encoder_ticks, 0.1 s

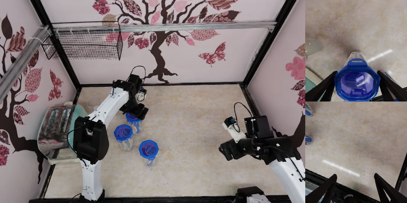R joints 6 49 52 -65 -8 -15, 199 -258 187, 45 19 -87, 39 -92 0, 83. L joints -20 116 106 -69 1 9, 404 150 142, 17 -7 -98, -49 -87 -2, 88. Camera -125 51 882, 64 1 -77, -1 -100 -2
2119,2609,2644,1309,1955,1879,83,1817,3373,3257,1259,2057,2145,88

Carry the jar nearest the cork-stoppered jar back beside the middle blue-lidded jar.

2119,2609,2644,1309,1955,1879,82,1818,3366,3262,1272,2074,2142,78
